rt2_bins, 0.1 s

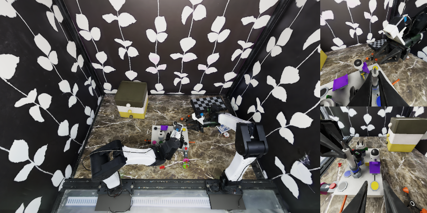R 332 -127 142, 3 94 -33, 100 -3 0, 33. L 264 -60 181, 85 -47 -25, -48 -88 3, 14. Camera -118 68 886, 63 -1 -77, 0 -100 1

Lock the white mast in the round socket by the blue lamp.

0 128 128 128 128 128 128 160 128 128 128 128 129 114 255
